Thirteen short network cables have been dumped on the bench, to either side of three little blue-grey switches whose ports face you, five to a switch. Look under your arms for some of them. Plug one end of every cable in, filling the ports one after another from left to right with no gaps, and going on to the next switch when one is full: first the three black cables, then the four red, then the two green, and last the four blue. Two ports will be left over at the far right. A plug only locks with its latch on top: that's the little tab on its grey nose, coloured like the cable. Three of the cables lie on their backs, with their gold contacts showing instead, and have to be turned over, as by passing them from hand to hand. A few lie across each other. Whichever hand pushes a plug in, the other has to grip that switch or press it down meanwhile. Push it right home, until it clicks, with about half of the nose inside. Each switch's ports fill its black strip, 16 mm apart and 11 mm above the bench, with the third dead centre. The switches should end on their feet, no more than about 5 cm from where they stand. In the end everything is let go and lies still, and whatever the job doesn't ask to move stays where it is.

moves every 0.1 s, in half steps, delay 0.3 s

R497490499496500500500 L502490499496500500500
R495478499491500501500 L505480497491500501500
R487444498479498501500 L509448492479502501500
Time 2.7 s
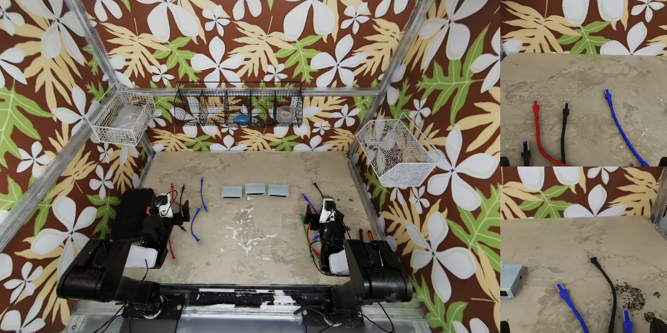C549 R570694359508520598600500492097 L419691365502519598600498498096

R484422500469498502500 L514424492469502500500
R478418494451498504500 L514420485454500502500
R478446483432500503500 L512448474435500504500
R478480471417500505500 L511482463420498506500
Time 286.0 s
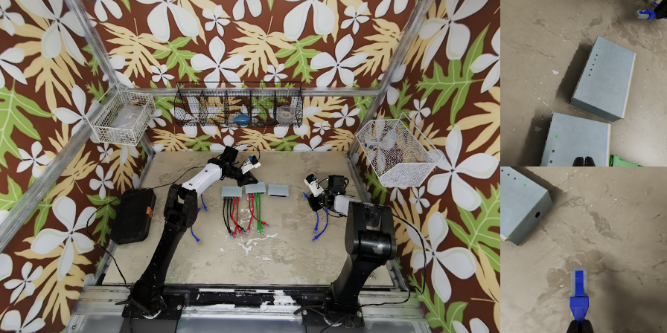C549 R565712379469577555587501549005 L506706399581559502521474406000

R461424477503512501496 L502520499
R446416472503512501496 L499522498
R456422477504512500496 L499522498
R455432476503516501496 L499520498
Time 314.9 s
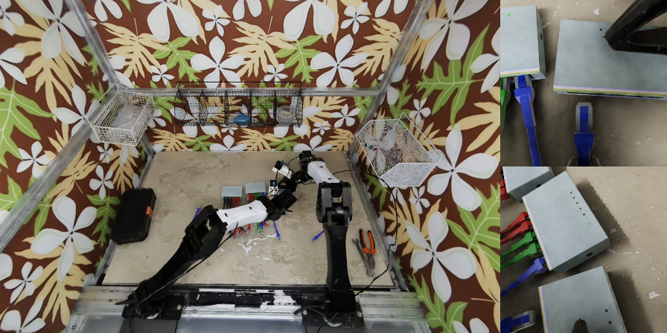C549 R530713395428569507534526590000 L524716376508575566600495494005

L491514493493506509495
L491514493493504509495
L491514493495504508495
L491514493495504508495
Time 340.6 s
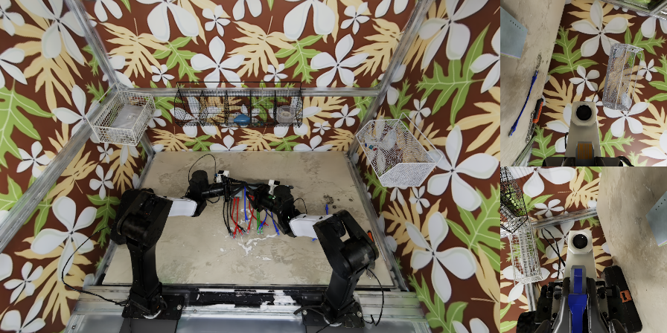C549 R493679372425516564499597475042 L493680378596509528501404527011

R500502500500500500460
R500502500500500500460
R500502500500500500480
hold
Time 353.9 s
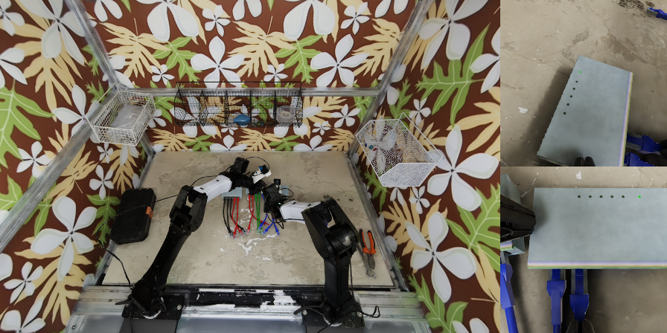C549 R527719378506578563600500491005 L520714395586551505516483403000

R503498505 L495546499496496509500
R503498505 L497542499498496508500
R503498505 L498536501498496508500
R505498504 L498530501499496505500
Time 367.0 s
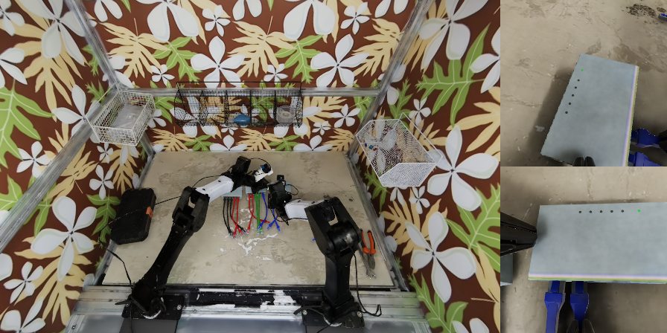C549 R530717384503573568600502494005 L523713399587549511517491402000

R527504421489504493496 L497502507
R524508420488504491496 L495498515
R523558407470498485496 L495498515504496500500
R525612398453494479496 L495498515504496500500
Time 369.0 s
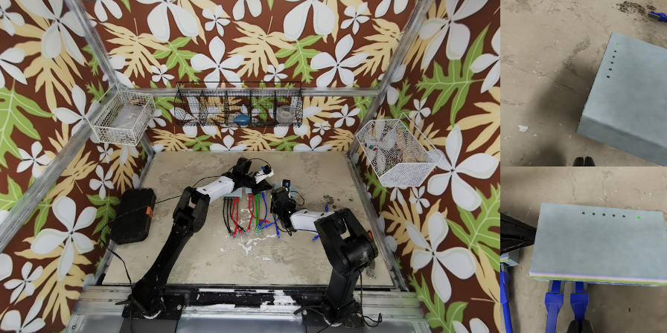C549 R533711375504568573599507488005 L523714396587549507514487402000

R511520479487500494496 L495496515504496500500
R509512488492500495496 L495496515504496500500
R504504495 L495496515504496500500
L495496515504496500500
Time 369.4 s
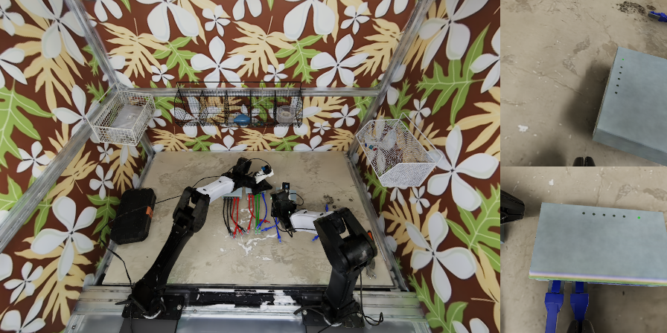C549 R534715372506573569599503489005 L523714396587549507514487402000

L495496515504496500500
R499498503 L495496515504496500500
R499496503 L495496515504496500500
R499496503 L495496515504496500500
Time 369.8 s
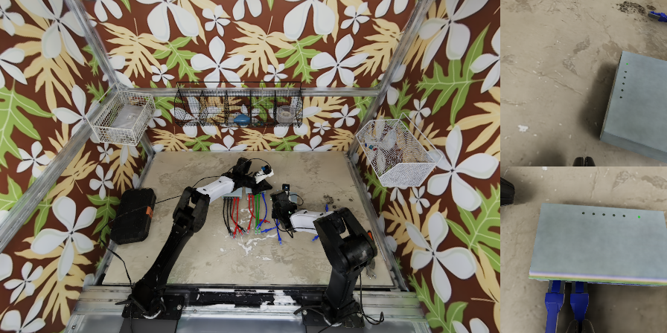C549 R535716370507575566599500489005 L523714396587549507514487402000

R499496503 L495496515504496500500
R500498504 L495496515504496500500
R500498504 L495496515504496500500
R492508514501502502496 L495496515504496500500
R486516523 L495496515504496500500
R486512523 L495496515504496500500
R485508530500502504495 L495496515504496500500
R489514528496502505495 L495496515504496500500
R489516528494500506496 L495496515504496500500
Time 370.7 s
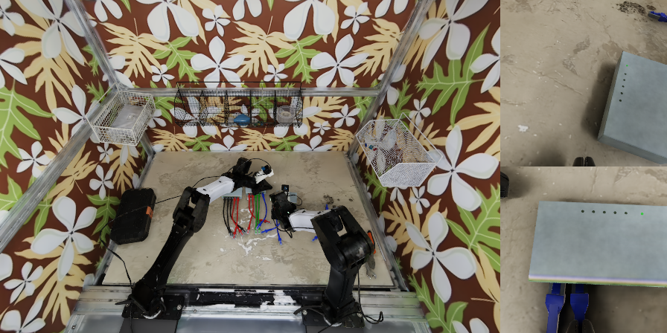C549 R535718371508576565599499489005 L523714396587549507514487402000

R493516520491500505496 L495496515504496500500
R497516511489500504496 L495496515504496500500
R499516505489500504496 L495496515504496500500
R499516503490498503496 L495496515504496500500
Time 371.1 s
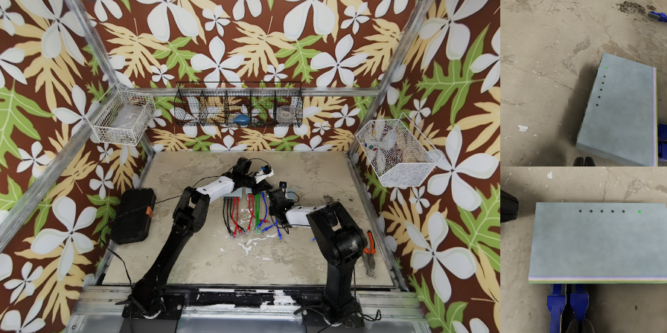C549 R533719375509575566599499488005 L523714396587549507514487402000

R500516500490498503496 L495496515504496500500
R498516501490496503496 L495496515504496500500
R498516501492496502496 L495496515504496500500
R497518502492494502496 L495496515504496500500
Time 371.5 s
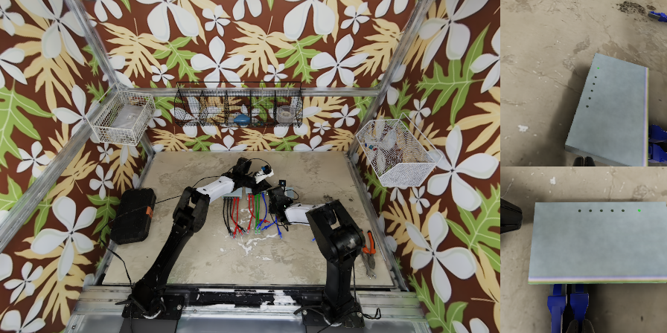C549 R532719377508575565599499488005 L523714396587549507514487402000

R496518500492494502496 L495496515504496500500
R495518503492492502496 L495496515504496500500
R494518501492492502496 L495496515504496500500
R493518504492492502496 L495498515504496500500
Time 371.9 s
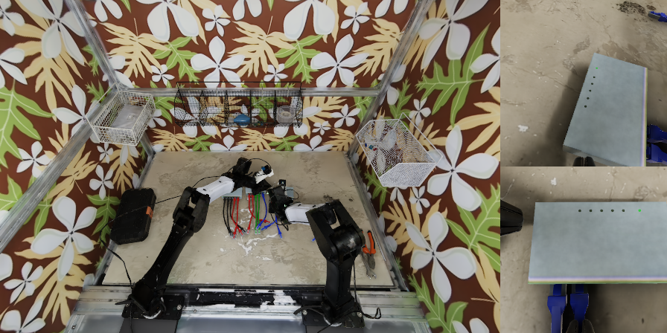C549 R532719378508576565599500489005 L523714396587549507514487402000

R492518502492492502496 L495496515504496500500
R493518504492492502496 L495496515504496500500
R492518502492492502496 L495496515504496500500
R494518501493492504496 L495496515504496500500
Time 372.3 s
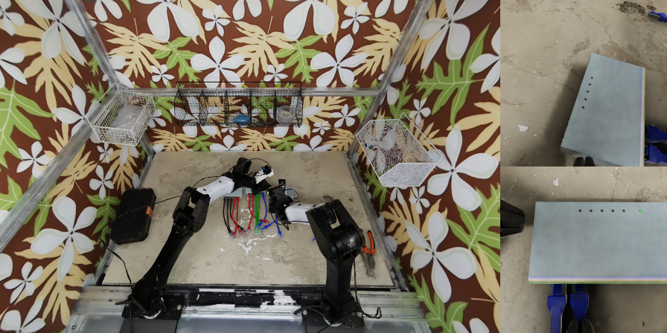C549 R532719378507576565600499490005 L523714396587549507514487402000

R494518501493494504496 L495496515504496500500
R495518503493494504496 L495496515504496500500
R494518501493496504496 L495496515504496500500
R494518501493496504496 L495496515504496500500
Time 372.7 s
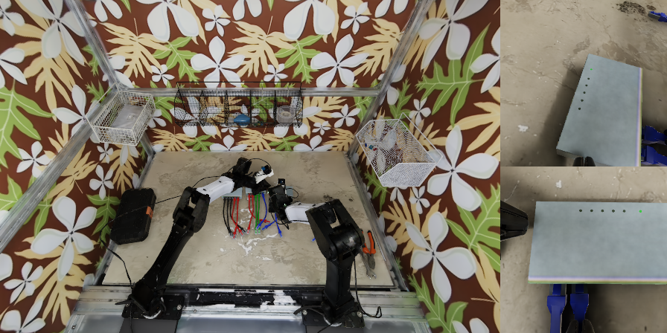C549 R532719379506576565600499492005 L523714396587549507514487402000

R494518501493496504496 L495496515504496500500
R494518501493496504496 L495496515504496500500
R497518499492496502496 L495496515504496500500
R498518497492496502496 L495496515504496500500
R497518495492496502496 L495496515504496500500
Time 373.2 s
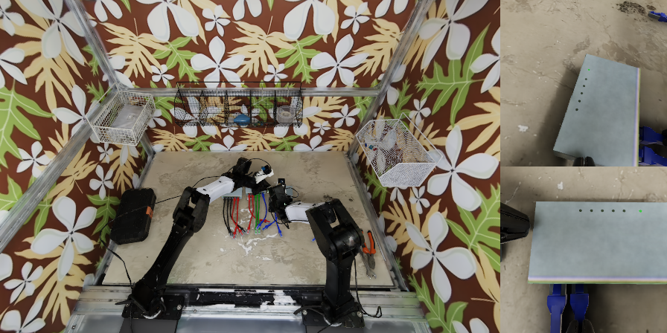C549 R532719379506576565600499492005 L523714396587549507514487402000

R498518492494496501496 L495496515504496500500
R499518491494498501496 L495496515504496500500
R499518491493498500496 L495496515504496500500
R499516491494498501496 L495496515504496500500
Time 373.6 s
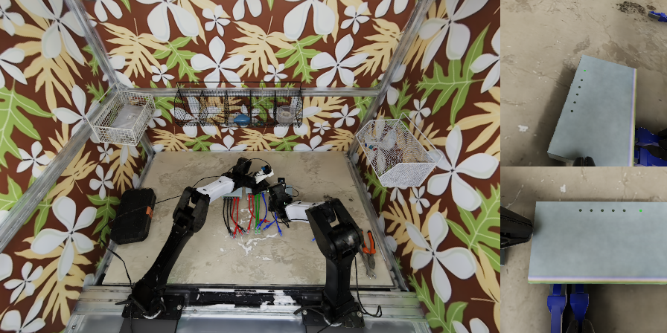C549 R531719380505576565600500493005 L523714396587549507514487402000

R499518491494498501496 L495496515504496500500
R499516491494498501496 L495496515504496500500
R497516490494496501496 L495496515504496500500
R495516487494496501496 L495496515504496500500
R495516487493496500514 L493492516506496499500
R495516487493496500508 L490488518506496499500
R495514487494498501505 L487472517510496494500
R499498494 L482454517514498492500
R500484493 L480438517515498491500
R502472492 L475422517516500488500
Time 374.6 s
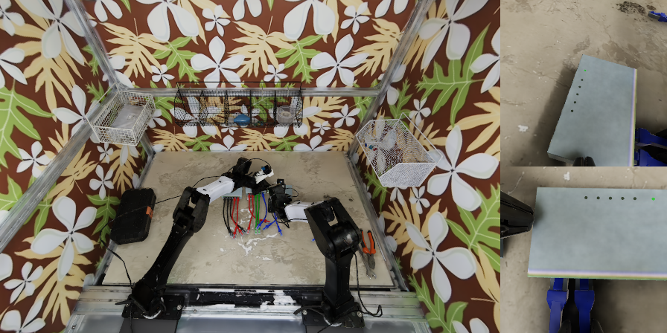C549 R531721379503577563600501494014 L523714396587549507514488402000

R502448487 L478420518516500488500
R503422482 L483416522516500488500
R516418476 L490418522516500488500
R526416482507504500500 L493418523518500487500
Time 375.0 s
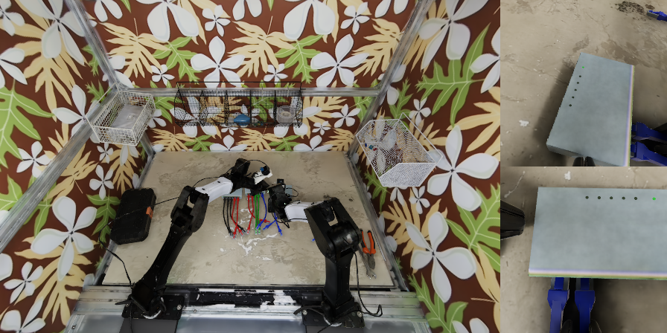C549 R530721379503578562600501495013 L522714395587548508515489402000

R552436483510506501500 L496418521516500488500
R578462474506508499500 L500418519516500488500
R580478473503506498500 L503418517516500488500
R577474480506504499512 L506416517514498489500
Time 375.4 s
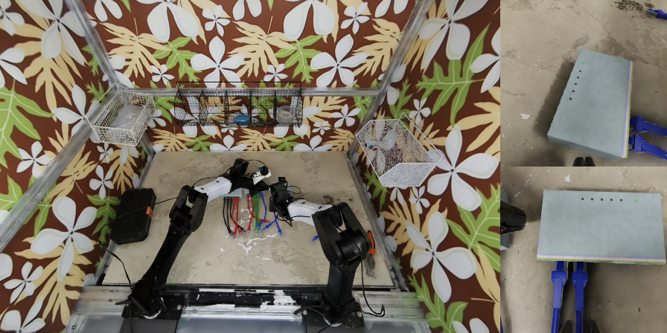C549 R531715376502580560600501495013 L521714395587548507515489402000

R572466485509502499512 L508416516512494488500
R579464483512502500507 L509414515510494489500
R556462492513502499500 L509414515510494489500
R556464492513500499500 L514414515510494489500
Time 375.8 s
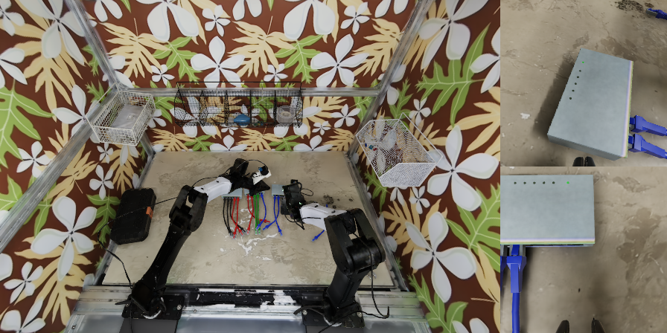C549 R545714371505582558600500491021 L520714395587548508515489402000

R559466493513500499500 L515412514510494489500
R575468485513500499500 L517410513510492489500
R559466493513502499500 L514410515510492489500
R555466495515500498500 L516410516510492489500
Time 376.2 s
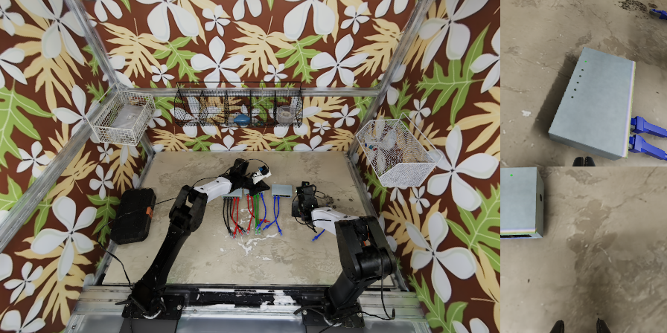C549 R556714367506582557599500489024 L520714395586549509517487402000

R557466494514498496500 L520408514510492489500
R571468486512500497500 L523406512510494489500
R560468492512500497500 L523406512512496488500
R545470494512498497500 L525404511513496487500
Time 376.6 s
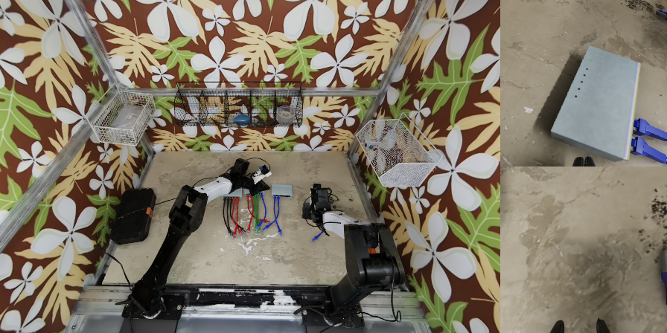C549 R567714365507582557599501486024 L520714396585551511522484404000

R538476494511496496500 L527404510513496487500
R538478494511496496500 L528402509512496486500
R541476494511500496500 L530402508512496486500
R524472502513498495500 L530402508514498485500
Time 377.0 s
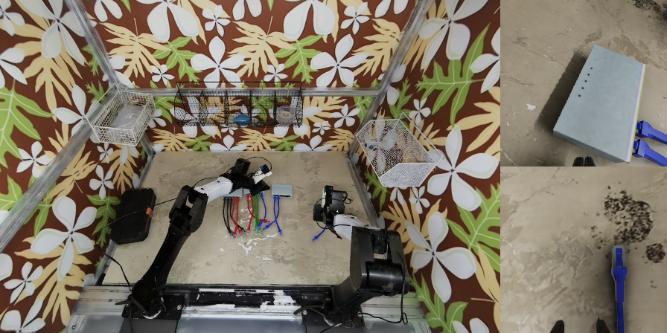C549 R577713362508582557599501484024 L520714396584554513526483405000

R515476505513498495500 L532402507514498485500
R510482505511498496500 L534400506514498485500
R514486503512500497500 L535400504514498485500
R515492502511500496500 L537398503514500485500
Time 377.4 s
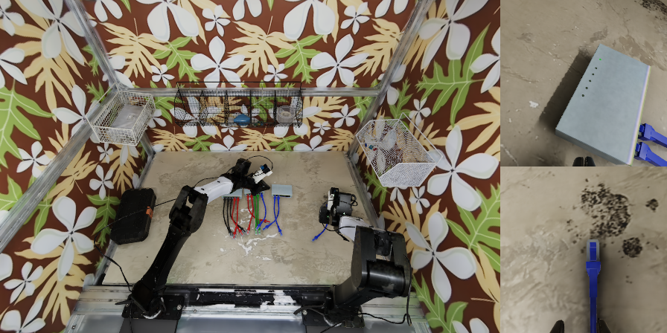C549 R582714360508582557599501484024 L521714396582555515529481406000

R511494503510500497500 L537398503514502485500
R508494505510500497500 L540396501514500485500
R503496505508500498500 L544396499511498484500
R504496502507500496500 L546394498511498484500
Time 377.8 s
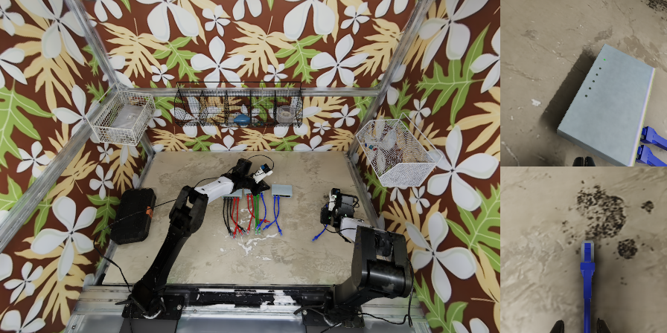C549 R584715360508581559599501485024 L521714396581557516533480408000

R504492502507500496500 L546392498513500483500
R504490502507502496500 L544392499515504482500
R505488504507502496500 L540392501516506481500
R504490502505502497500 L539390502517506478500
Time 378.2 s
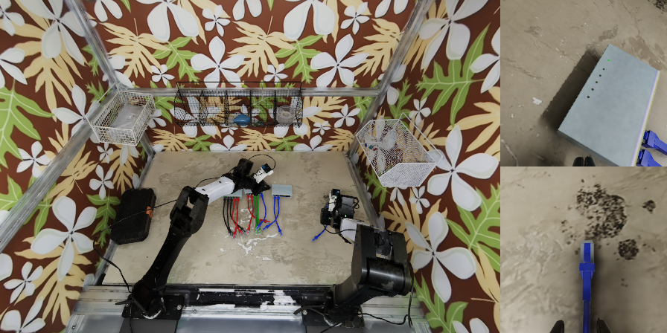C549 R584716360508580559599501485024 L521715396579559518537479409000

R504490502505502497500 L539390502517506478500
R504490502 L540390504517506478500
R505490501 L536392506520506479500
R504488502 L527392514522506478500
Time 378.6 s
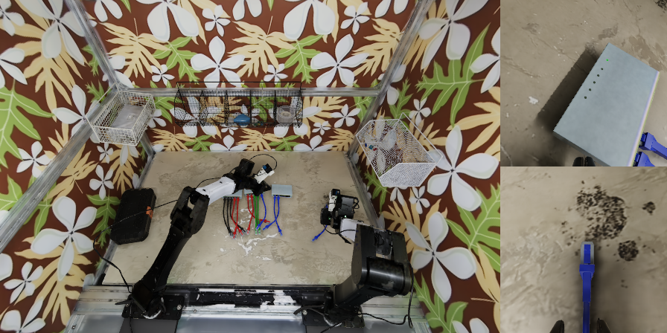C549 R584716360508580560599501485024 L522715395578560518538478410000

R504488502 L519404519521504480500
R502490503 L510424524519502484500
R501492502 L503456521513500490500
L498490513507500496500
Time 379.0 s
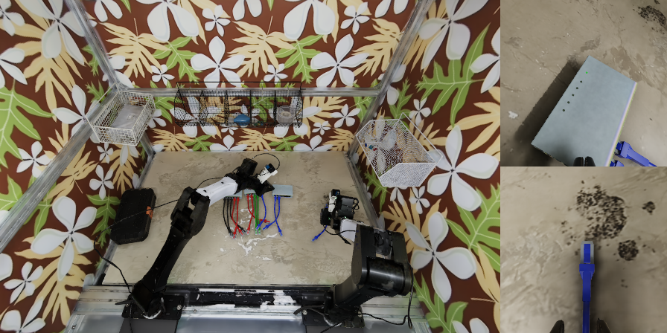C549 R584716360508579560599501485024 L526709393580557517535477409000

L496512505
L495518503
L494520501
L494520501
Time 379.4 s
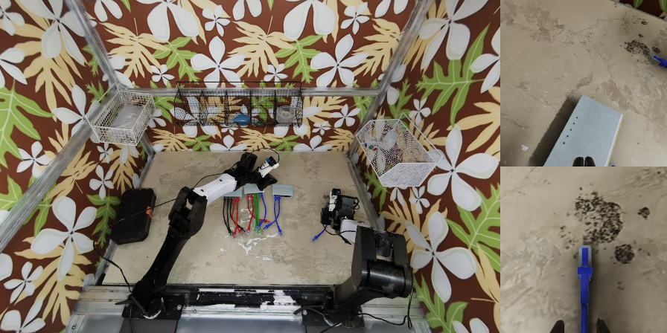C549 R584714361509578561599500485024 L528699395584550520532482407000

L496520500
L496520498
L498518497
L498518497
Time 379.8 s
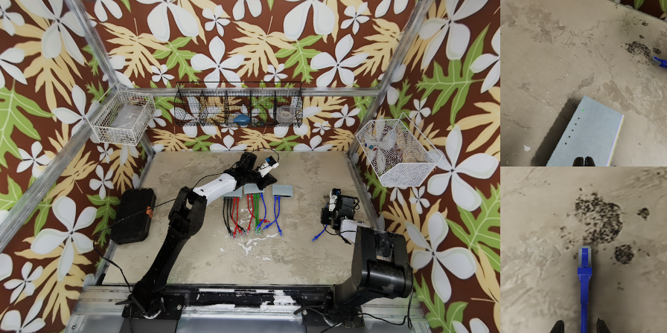C549 R584714361509578562599500485024 L528699396584550520533482407000

L499516498
L499514498
L499512498
R500502500502502499500 L499512498
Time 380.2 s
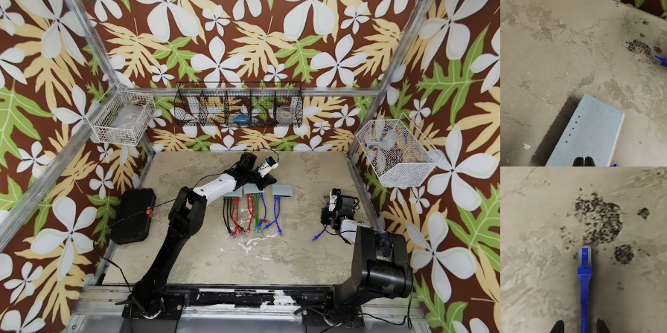C549 R584714361509578562599500485024 L528700396584550520533482407000

R501504502 L500510500
R504510507504504500500 L500508500
R506516517506504499500 L500508500
R506522522506504499500 L500508500
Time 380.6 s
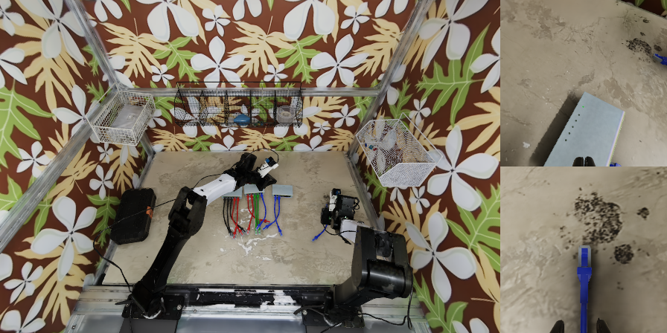C549 R584715360509578561599500485024 L528700395584550520533482407000

R506528522 L500508500
R502528520 L500508500
R502522520 L500506500
R501518521
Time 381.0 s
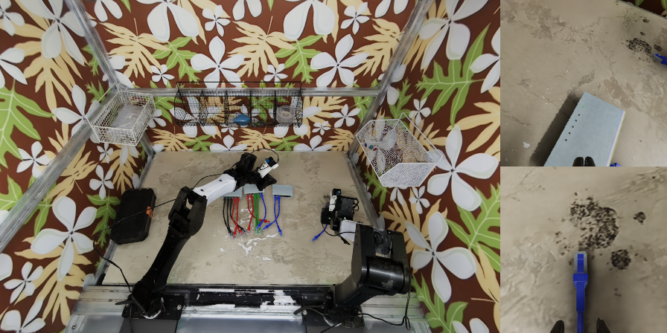C549 R585716362511577563599500483024 L528700395584550520533482407000

R502516522
R501514525
R500510523
R502502522
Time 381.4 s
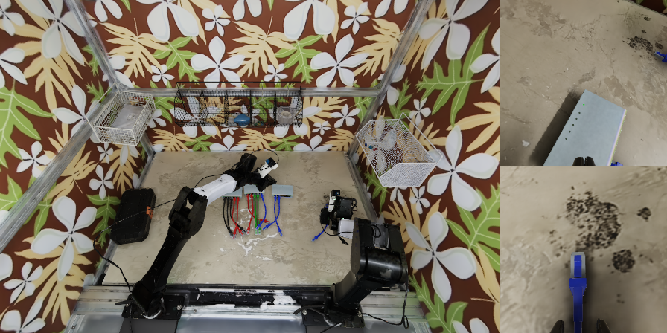C549 R586719363511577563598500483024 L527701395584551520533482407000

R501500521
R500500519
R500500519
R500500519
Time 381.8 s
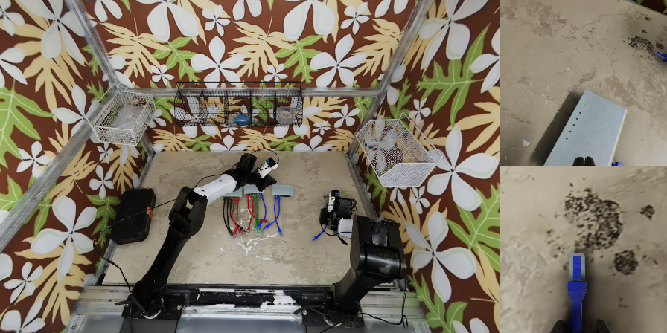C549 R586721363512577562598500482024 L527701396584551520533482407000

R499500514
R498502508
hold
hold
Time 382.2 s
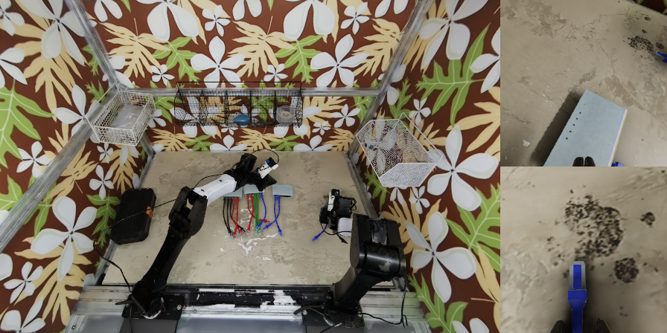C549 R586720365512577563598500482024 L527701396584551520533482407000

hold
hold
R500500500500500500476
R500500500500500500476
R500500500500500500491
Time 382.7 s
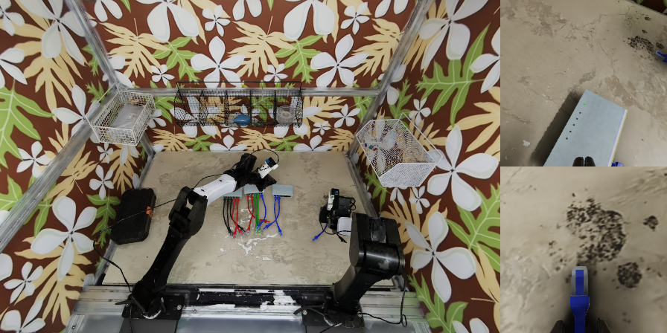C549 R586721366512576563598500482024 L527701396584551520533482407000

hold
hold
hold
R501492497 L502498499
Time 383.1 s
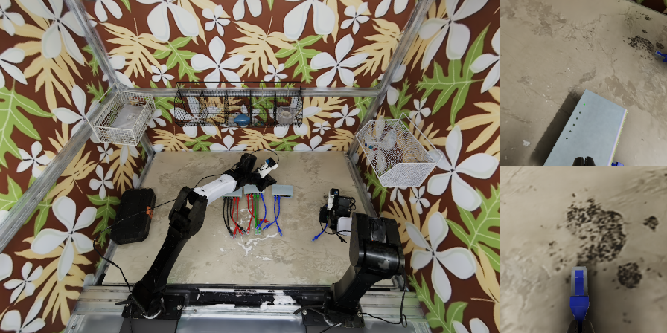C549 R586721366512576563598500482005 L527701395584551520533482407000

R499484494 L503498498
R495456487 L503502498
R489428478 L502506499498500501500
R489420481 L502506499
R483416480 L502508499
R477426469 L502512499497502499500
R472426461492500502496 L501516497
R479446466492502502496 L502514496
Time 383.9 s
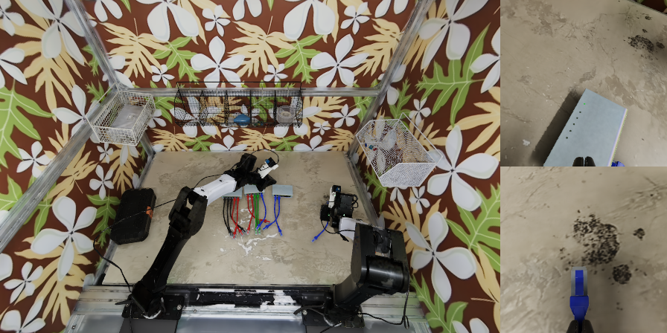C549 R585713365512575565598500483005 L527702395584551520533482407000

R473448470494502501496 L504510495
R459454466492502502496 L505508497
R444444466492502502496 L505508497
R459446474 L505508497
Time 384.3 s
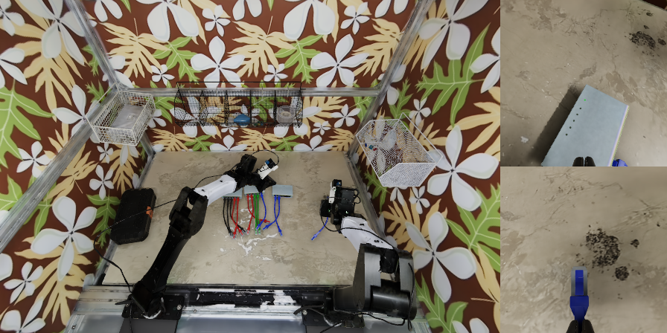C549 R581699363511574566599500483005 L527703395583552519533481408000

R456450477 L505510497
R450462474496506500496 L505510497497504499500
R435460474 L507512496
R452460478 L507510496
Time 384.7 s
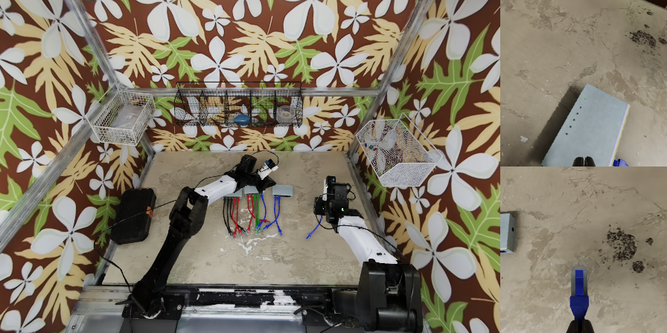C549 R572691361509575566599500485005 L527704395583552519533481408000

R453466484502508499496 L507502496
R448478487502508499496 L509496495
R430484488502506499496 L509496495
R451486492502508499496 L509496495
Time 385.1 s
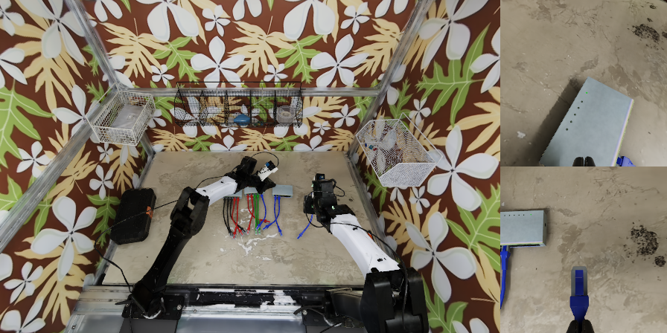C549 R561687360508576565599501487005 L527707395583553519533480408000

R455498499502510499496 L509498495
R453508500499510498496 L509498495
R441512503501508497496 L510500494
R445530510502506499496 L509498495
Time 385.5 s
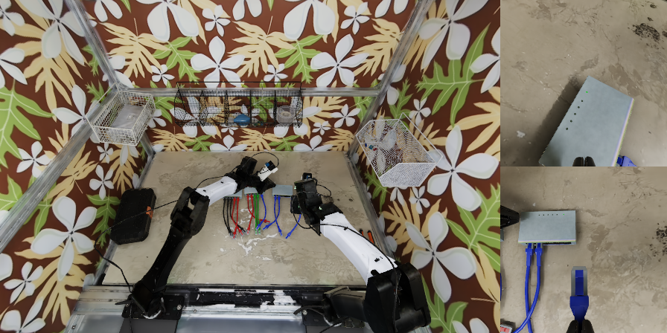C549 R548684359506575566599501489005 L527707395583553518533480408000

R463548515503508498496 L508500493
R482546517506510499496 L508500493
R496558516506508499496 L509500492
R508570514506506499496 L508500493
